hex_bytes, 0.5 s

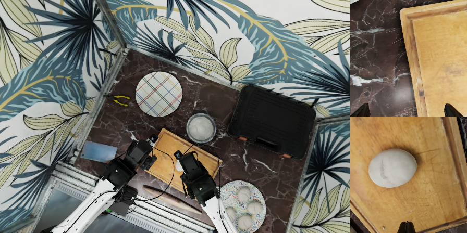R 75 793 -123, -4 100 5, 77 0 64, 0. L -129 797 -36, 18 95 25, 78 2 -62, 79. Camera 909, 0 99 15, 100 0 0

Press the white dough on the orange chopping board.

99F7869D88167CB68FFFF7D86DC7F082C8067A5201
